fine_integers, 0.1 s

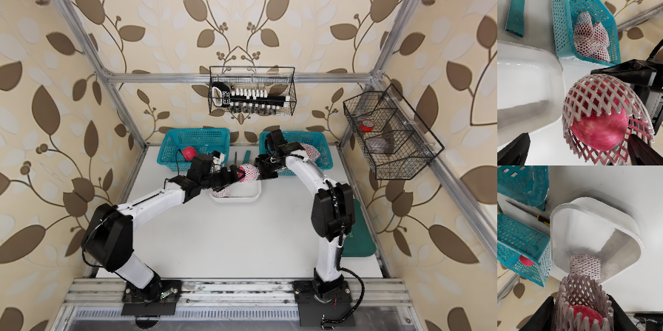R 416 -76 168, 23 51 -83, -89 -23 -39, 49. L 370 9 194, 45 -72 -53, -13 -64 76, 93. Camera -126 -47 890, 63 1 -78, 0 -100 -1
41647,-7624,16832,-20936,14639,1508,4876,37042,893,19406,21855,1020,5947,9321

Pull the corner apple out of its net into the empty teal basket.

41923,-7398,16930,-20891,14504,1515,3812,38052,-429,19069,21755,968,6044,9400
